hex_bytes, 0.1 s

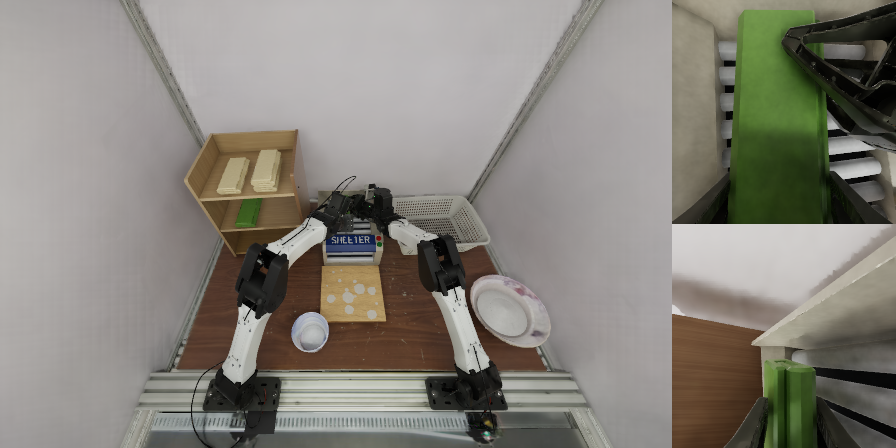R 34 671 676, -74 25 62, 39 92 8, 30. L 7 686 579, 16 74 66, 99 -12 -10, 70. Camera 795, -1 77 64, 100 1 0

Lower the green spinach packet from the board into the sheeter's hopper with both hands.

8008008007FC804808B1B7FF7FD8048008008004C0
